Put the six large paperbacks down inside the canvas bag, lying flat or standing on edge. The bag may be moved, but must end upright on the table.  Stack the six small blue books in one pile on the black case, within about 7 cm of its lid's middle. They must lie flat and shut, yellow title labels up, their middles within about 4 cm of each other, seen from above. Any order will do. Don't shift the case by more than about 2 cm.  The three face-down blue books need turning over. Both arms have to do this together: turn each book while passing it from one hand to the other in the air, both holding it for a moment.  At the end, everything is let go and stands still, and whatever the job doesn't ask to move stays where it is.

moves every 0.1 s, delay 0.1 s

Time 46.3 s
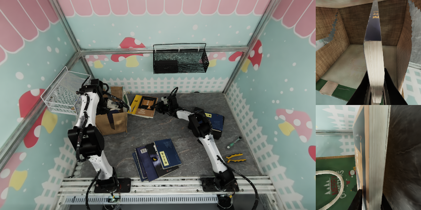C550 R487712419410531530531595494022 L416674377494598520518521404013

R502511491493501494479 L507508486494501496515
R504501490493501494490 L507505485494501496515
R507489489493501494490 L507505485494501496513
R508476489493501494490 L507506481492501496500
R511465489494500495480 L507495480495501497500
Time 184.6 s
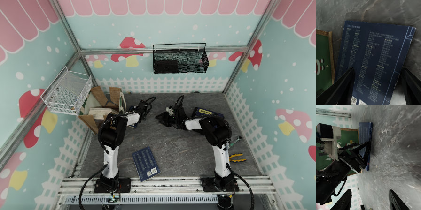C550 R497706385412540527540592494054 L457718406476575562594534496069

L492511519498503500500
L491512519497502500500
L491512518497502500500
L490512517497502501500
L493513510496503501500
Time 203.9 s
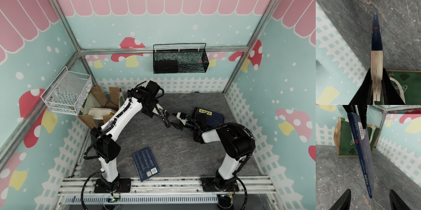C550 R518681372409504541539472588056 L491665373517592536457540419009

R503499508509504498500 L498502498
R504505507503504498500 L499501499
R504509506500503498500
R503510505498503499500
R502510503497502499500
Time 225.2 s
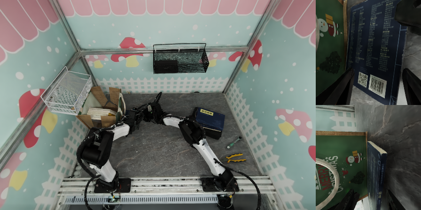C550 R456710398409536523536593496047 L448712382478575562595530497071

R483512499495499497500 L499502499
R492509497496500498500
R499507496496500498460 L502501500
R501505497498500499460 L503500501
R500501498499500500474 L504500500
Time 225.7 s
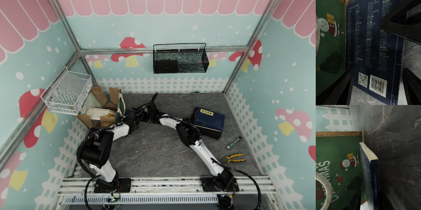C550 R451713398410539521538592493019 L446712382476575561595532498071

R500499497498500500490 L508499502501502497500
R501505496496500498492 L521485500503503495500
R502505496497500498492 L529474494504503495500
R502505496496500498492 L537460480504503495500
R502506496496500498492 L543446472506503493500
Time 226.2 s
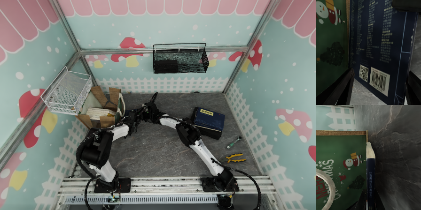C550 R450712398409536521536593495009 L444713376470578556593537498071

R506496496497501498492 L546435464508505494485
R509486495497501498492 L545432459509507496485
R515476494497500498492 L544430462511513502492
R518468495 L542431467512519508500
R523458496 L540432473514523512500
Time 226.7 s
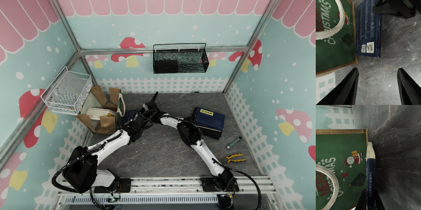C550 R453710396410539520538592491009 L458691361473571565590543490057

R526447497 L539432477515526515500
R531437499504500504492 L539431478515527516500
R533428502506500507492 L539429479516528517500
R537420501507500512492 L540428479516529517500
R540414499508500516492 L540428477516530517500
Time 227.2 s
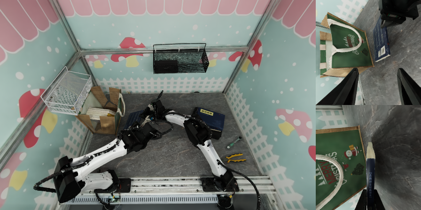C550 R465703392414549518545587480009 L470670351481554582568567472057

R544413497508501518492 L540430478516530517500
R544413498509501520492 L540431479515530516500
R543413498509501521492 L538441487515530516500
R543414497510501521492 L538447494515531515500
R544416495510501521492 L535466508515532513500
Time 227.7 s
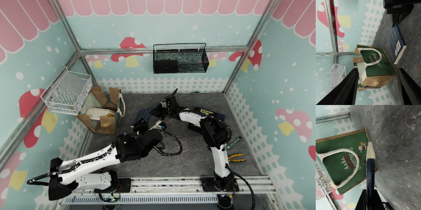C550 R486688388412543520536588467009 L481651344497537593531589465057

R544417494510501520492 L534482519514533512500
R545418493510500520492 L532488516510527505500
R546419492510500519492 L535479507508523497500
R530433494512498516492 L536470497508519490500
R513446497513497512492 L532472495506516487500
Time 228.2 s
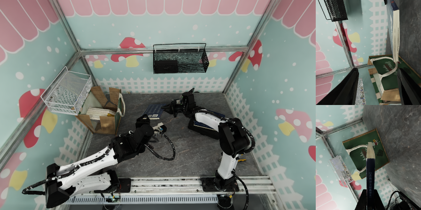C550 R506671385409532526519589458009 L482652351508532594502595468057

R500459499515496509492 L527475494505513487500
R496467498514495507492 L525478494504512487500
R496468499515496506492 L521479494503510488500
R496467500515496506492 L516482496503508489500
R497469501515496506492 L510486498502505492500
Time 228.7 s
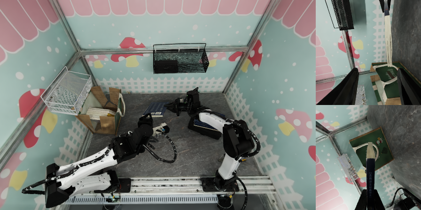C550 R509667385408529526515589457009 L487649350517529594503595470057

R498471501514497505492 L506489499502502494500
R498474502513498504492 L503494499501501497500
R499480503510500503492 L501496500
R500488504507500502492 L499498501
R500494504504501501492 L499498501
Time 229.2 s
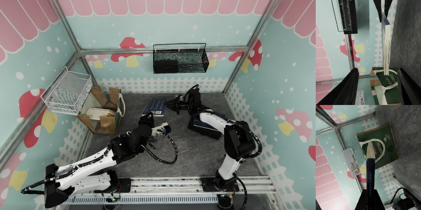C550 R508660384406521525512594468009 L490646349524526594508596471057

R500499503 L499499501
R500501503
R501501503
R501502502 L499502500
R501502502 L499501500
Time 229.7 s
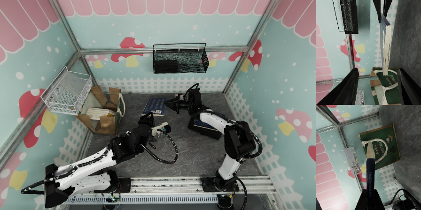C550 R508659384405519526511595471009 L490645349524526594509596472057

R500502502
R500502502 L498501501
R500502502 L498502501
R500502501 L499502500
R500503501
R500503500
R500503500 L499502500
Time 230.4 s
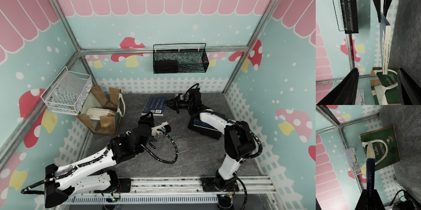C550 R508659385406519527511595471009 L490645349523526594509596472057

R500503500
R500503500 L502509508499498501500
R500503500 L505517517498497501500
R500503500 L508522524498496501500
R500502500 L508522527499496500500
R500503500 L509516525
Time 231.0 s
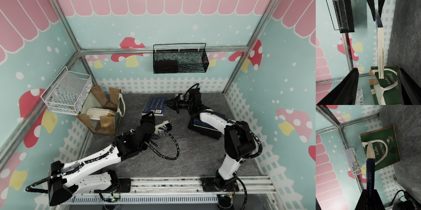C550 R508659385406519527511595471009 L491650354518529594507595470057

R500502500 L509511524501501497500
R500502500 L509509523501502497500
L510509523501503498500
L510506515501503499460
L508502508501504499460
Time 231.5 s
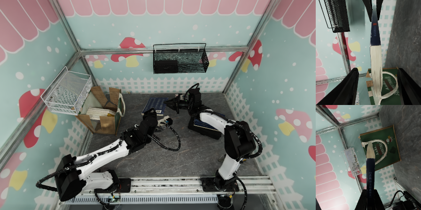C550 R508659385406520527511595471009 L492655364515529595509595469048

L507498503502504499461
L505496502502503499483
L504499501501503500491
L504500500501503501492
L505500500501503501492
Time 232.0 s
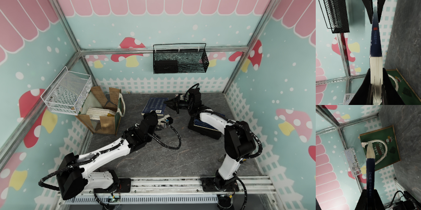C550 R508659385406520527511595470009 L493655365515529595511595470009

L504500500501503501492
L504500500501503501492
R500502499 L504501499
R500503499 L504502499
R500503498499499499536 L503502499
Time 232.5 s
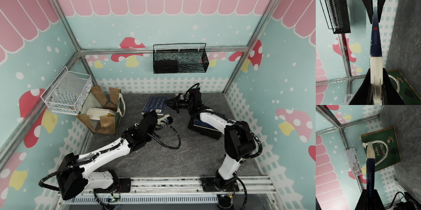C550 R508658386406519528511595471009 L493654366516527595510595471009

R500504498498499499536 L502502499
R500504498498499499526
R500503500 L497498501500497498492
R500502501 L495496501500496497492
R500502501 L495496501500496497492
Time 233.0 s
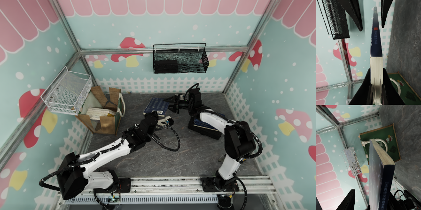C550 R508659385405520526511595470044 L495656365520529594506595469009

R516499497 L488498502500496498492
R533496492 L482499503500497498492
R543497486508500497513 L484503506491502504492
R548497480516499495513 L487506507482507508492
R533502476532497490507 L495506508475512512492
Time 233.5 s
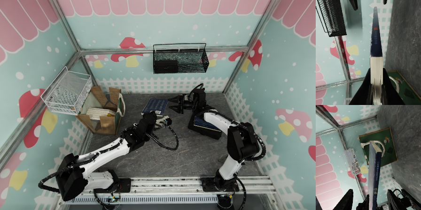C550 R517659384406521528513595472053 L491658366518534592505594465009

R519510476543495485500 L502508506471515513492
R512517478551495482500 L504519502467517516492
R511517483556496481500 L503529498464519519492
R512514486560497480500 L500530494463519520492
R513509488563497480500 L499528492463519519492
